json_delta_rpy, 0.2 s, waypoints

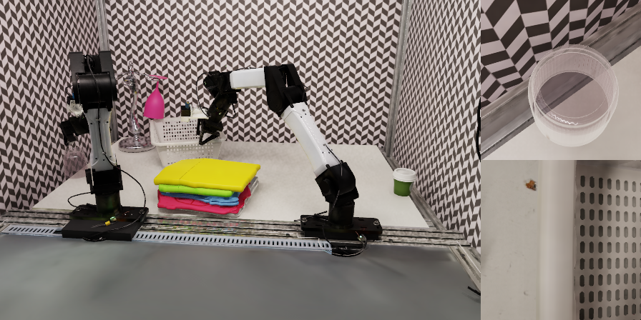R 393 129 123, 15 53 -84, 89 30 35, 48. L 255 491 145, 39 56 -73, 81 -59 -1, 88. Camera -955 -148 541, 93 10 -34, 10 -99 0

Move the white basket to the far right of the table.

{"right": {"position": {"x": 5.0, "y": 22.6, "z": -27.2}, "rotation": {"roll": 0.4, "pitch": -0.7, "yaw": 0.0}}, "left": {"position": {"x": 0.0, "y": 0.0, "z": -0.1}, "grip": 0.99}}
